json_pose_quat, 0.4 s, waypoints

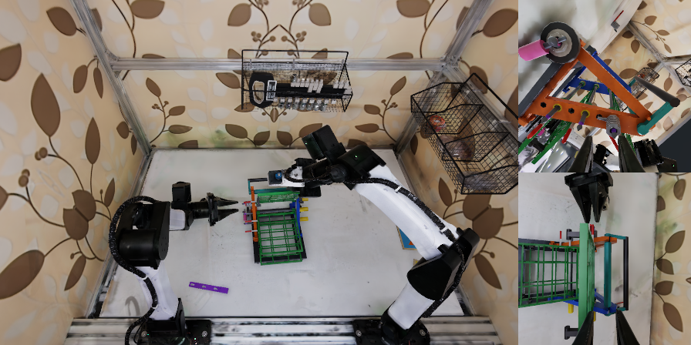R 328 -21 287, 35 50 -79, 89 8 45, 19. L 363 151 115, 22 -97 -15, 68 4 73, 22. Camera -130 63 898, 63 0 -77, 0 -100 0
{"right": {"position": [0.328, -0.021, 0.287], "rotation": [0.021, -0.597, -0.734, -0.322], "gripper": 0.019}, "left": {"position": [0.363, 0.151, 0.115], "rotation": [0.630, 0.671, 0.351, -0.169], "gripper": 0.022}}

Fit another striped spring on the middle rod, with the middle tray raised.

{"right": {"position": [0.411, -0.102, 0.345], "rotation": [-0.137, -0.592, -0.706, -0.363], "gripper": 0.033}, "left": {"position": [0.382, 0.184, 0.148], "rotation": [0.551, 0.784, 0.270, 0.096]}}
